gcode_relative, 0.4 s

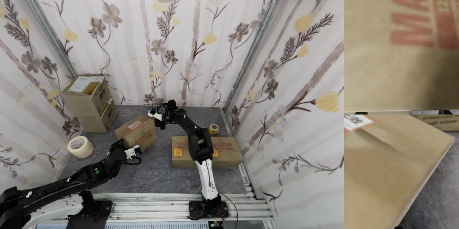R 447 24 153, 0 86 -50, 100 -3 -6, 0. L 278 164 176, 93 2 -37, -36 -22 -91, 64. Camera -111 -86 883, 67 -2 -75, 0 -100 3

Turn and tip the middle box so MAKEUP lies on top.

T1 G91 G1 X-9.6 Y-3.3 Z3.9 A-2.4 B6.4 C-4.1 S0.0
T2 G91 G1 X2.4 Y2.7 Z6.9 A-1.9 B6.5 C-2.9 S64.5
